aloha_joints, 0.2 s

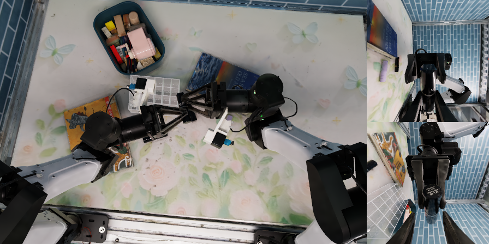R joints 23 116 56 60 -72 -91, 339 13 173, -8 100 0, 1 0 100, 43. L joints -27 99 29 71 41 -90, 304 21 177, 36 -93 1, -1 0 100, 20. Camera 152 5 750, 23 2 -97, 9 -100 0
[-0.470, 1.725, 0.504, 1.233, 0.724, -1.572, 0.22, 0.405, 2.028, 0.974, 1.044, -1.256, -1.582, 0.49]

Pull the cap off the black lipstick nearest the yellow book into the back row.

[-0.470, 1.725, 0.504, 1.231, 0.724, -1.572, 0.15, 0.426, 2.017, 0.980, 1.038, -1.226, -1.584, 0.43]
